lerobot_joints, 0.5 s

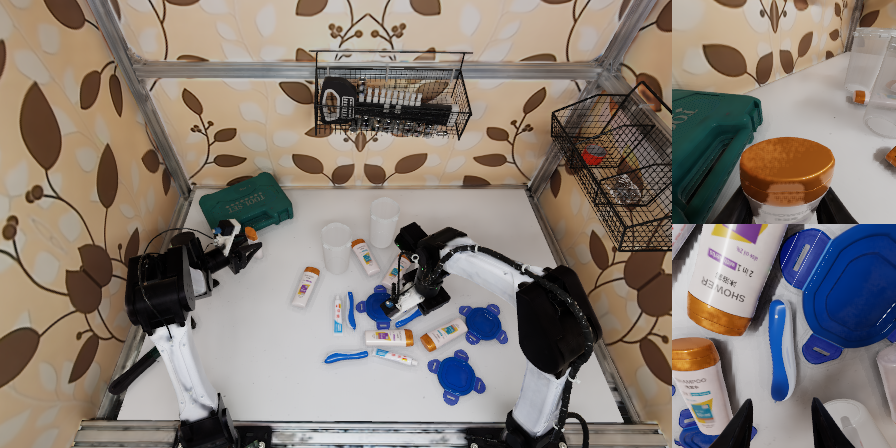R joints 30 108 78 -61 1 -87, 296 -137 55, -1 -1 -100, 89 46 -1, 43. L joints 17 125 56 48 65 20, 477 299 71, 65 -74 -16, -75 -66 0, 42. Camera -119 61 887, 63 1 -78, 0 -100 -1
{"right_j1.pos": 29.6, "right_j2.pos": 107.8, "right_j3.pos": 78.2, "right_j4.pos": -61.1, "right_j5.pos": 1.0, "right_j6.pos": -87.5, "right_grip.pos": 46, "left_j1.pos": 17.1, "left_j2.pos": 125.4, "left_j3.pos": 56.4, "left_j4.pos": 47.8, "left_j5.pos": 64.6, "left_j6.pos": 19.7, "left_grip.pos": 44}

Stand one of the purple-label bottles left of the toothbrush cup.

{"right_j1.pos": 29.6, "right_j2.pos": 107.8, "right_j3.pos": 78.2, "right_j4.pos": -61.1, "right_j5.pos": 1.0, "right_j6.pos": -87.5, "right_grip.pos": 46, "left_j1.pos": 17.3, "left_j2.pos": 127.8, "left_j3.pos": 56.2, "left_j4.pos": 50.0, "left_j5.pos": 64.5, "left_j6.pos": 19.9, "left_grip.pos": 39}
